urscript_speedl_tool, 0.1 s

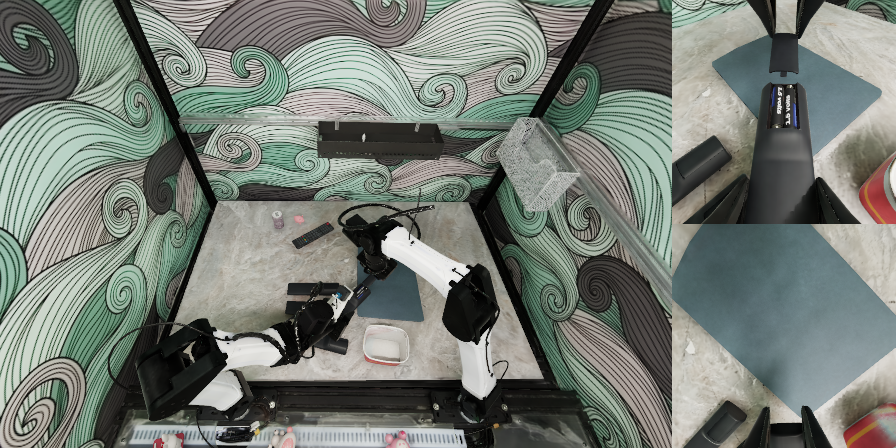R 143 769 457, 19 96 19, 69 1 -72, 23. L 40 810 353, 59 51 63, 73 0 -69, 44. Camera 901, 1 77 64, 100 -2 0

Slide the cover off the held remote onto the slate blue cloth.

speedl(in_tool([0.087, -0.018, 0.048, 0.07, 0.04, -0.34]), a=5) # right
rq_move(204) # right
speedl(in_tool([0.000, 0.000, 0.000, 0.00, 0.00, 0.00]), a=5) # left
rq_move(255) # left
